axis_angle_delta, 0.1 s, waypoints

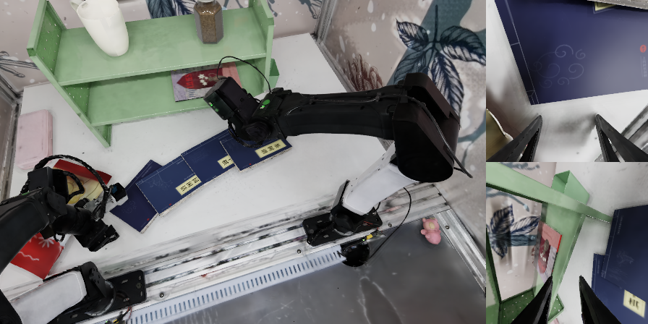R 340 -117 164, 81 -8 -58, -58 -22 -78, 35. L 169 288 13, 11 -18 -98, -85 -52 0, 76. Camera -126 7 714, 47 -15 -87, -29 -96 0

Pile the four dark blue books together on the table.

right position: -4.4 -11.2 -3.0; rotation: 0.22 0.97 0.05 22.6; gripper: 4.0
left position: 0.0 -0.1 0.1; rotation: -0.40 -0.37 -0.84 0.6; gripper: 7.6
